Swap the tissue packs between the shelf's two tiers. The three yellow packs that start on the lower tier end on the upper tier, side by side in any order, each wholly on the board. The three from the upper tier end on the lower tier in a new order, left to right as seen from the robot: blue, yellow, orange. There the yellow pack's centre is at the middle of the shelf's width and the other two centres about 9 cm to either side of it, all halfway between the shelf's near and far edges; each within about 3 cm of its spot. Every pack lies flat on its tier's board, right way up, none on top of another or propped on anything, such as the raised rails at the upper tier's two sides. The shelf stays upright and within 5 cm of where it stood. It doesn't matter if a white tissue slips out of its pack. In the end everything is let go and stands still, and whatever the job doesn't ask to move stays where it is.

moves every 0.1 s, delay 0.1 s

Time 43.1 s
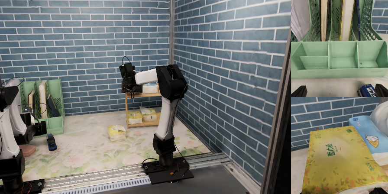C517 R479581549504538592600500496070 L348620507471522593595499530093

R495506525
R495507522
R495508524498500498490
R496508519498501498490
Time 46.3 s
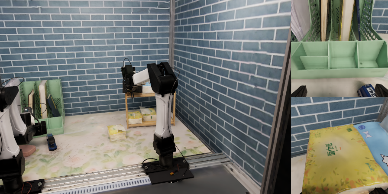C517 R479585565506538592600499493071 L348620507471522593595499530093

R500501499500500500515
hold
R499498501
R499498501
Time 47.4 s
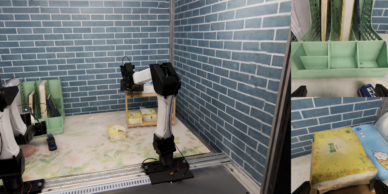C517 R479580559506535593600500493087 L348620507471522593595499530093

R506494460498502499500
R509491456
R512490454
R516496460498499499500
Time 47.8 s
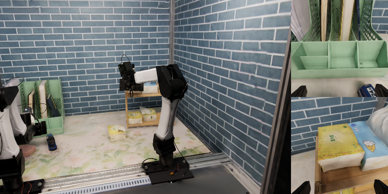C517 R479577549506535593600500493087 L348620507471522593595499530093

R518501467497495499500
R528505479498492499500
R534507488498490498500
R528507494499490498500
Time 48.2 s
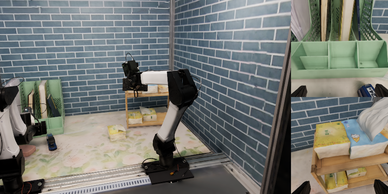C517 R487575538504535594600502495087 L348620507471522593595499530093

R524505497500489498500
R523505499500488499500
R528504500501488499500
R531500501502490500500
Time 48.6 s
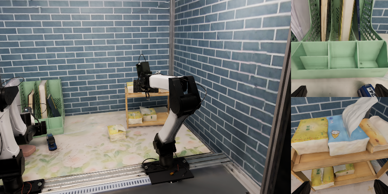C517 R498577537502536593600500498087 L348620507471522593595499530093

R527498502503489500500
R525499503503489499500
R524504506502490499500
R523508509500491499500
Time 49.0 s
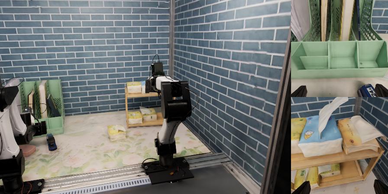C517 R516578538503537593600500497087 L348620507471522593595499530093

R520509511500492500500
R509508509500492500500
R506503509501493500500
R506499510503495500500
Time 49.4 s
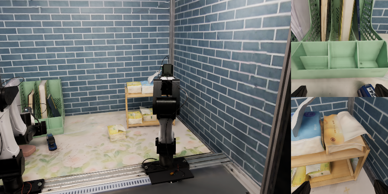C517 R526581541502539592600501497087 L348620507471522593595499530093

R510498511503497500500
R507496513503498500500
R501494514504497499500
R497491514504497499500
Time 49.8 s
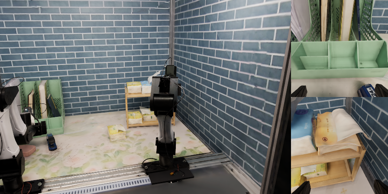C517 R530584543503541591600501496087 L348620507471522593595499530093

R498488514505498499500
R498486511505498499500
R498486511505498499500
R497487511504498499500
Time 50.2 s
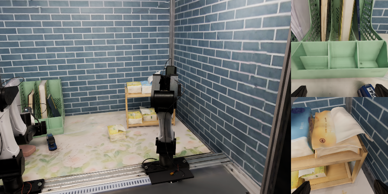C517 R530585546503542591600501496087 L348620507471522593595499530093

R497489512504498500500
R496488510504498500500
R496488507504498500500
R496486505505497499500
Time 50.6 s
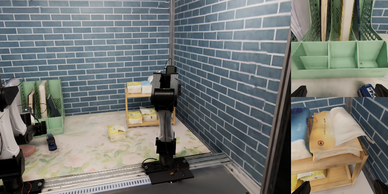C517 R530586548503542591600501496087 L348620507471522593595499530093

R496486505505497499500
R496487504505498499500
R496488504504498500500
R496489504504498500500
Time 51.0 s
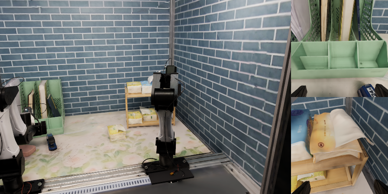C517 R530585548503541591600501497087 L348620507471522593595499530093

R497491503503498500500
R497496501
R497500500
R497502500
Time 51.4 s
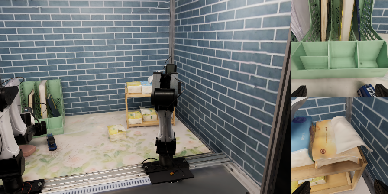C517 R530582549502538593600501497087 L348620507471522593595499530093

R498502500
hold
hold
R500502500
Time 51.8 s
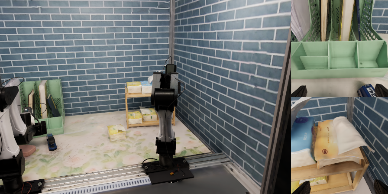C517 R530582549501538593600501498087 L348620507471522593595499530093

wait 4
R498501510500497499500
R495500520501495498500
R494501529502494498500
R495498533503494498500
